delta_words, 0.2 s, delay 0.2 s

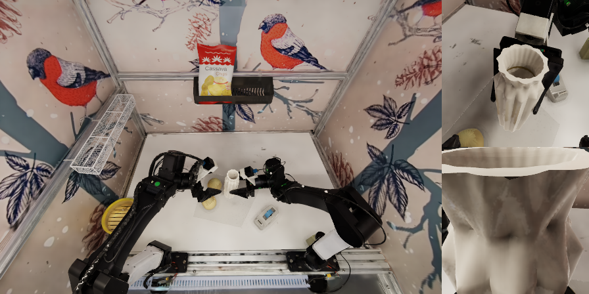R 48 694 368, -99 14 -4, -5 -4 100, 58. L -26 614 343, 83 49 27, 32 -2 -95, 90. Camera 887, 0 77 64, 100 0 0

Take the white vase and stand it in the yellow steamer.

R right 1 down 10 near 1 tipnear 3 ccw 1 tipright 1 close 18 L up 1 tipaway 0 open 1
